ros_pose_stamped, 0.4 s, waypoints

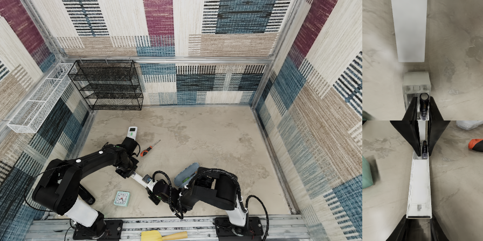R 178 100 13, 48 69 -54, 82 -57 0, 28. L 254 200 25, 7 -4 -100, 83 -56 8, 16. Camera -114 -61 890, 64 0 -77, -2 -100 -1
right_pose: {position: {x: 0.1783, y: 0.1005, z: 0.0130}, orientation: {x: -0.778, y: -0.408, z: -0.424, w: 0.221}}
right_gripper: {position: 0.0278}
left_pose: {position: {x: 0.2541, y: 0.1998, z: 0.0252}, orientation: {x: 0.882, y: 0.469, z: 0.023, w: 0.034}}
left_gripper: {position: 0.0156}

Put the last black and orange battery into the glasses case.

right_pose: {position: {x: 0.1800, y: 0.0997, z: 0.0130}, orientation: {x: -0.780, y: -0.405, z: -0.426, w: 0.216}}
right_gripper: {position: 0.0104}
left_pose: {position: {x: 0.2566, y: 0.1967, z: 0.0323}, orientation: {x: 0.875, y: 0.452, z: 0.076, w: 0.154}}
left_gripper: {position: 0.0145}
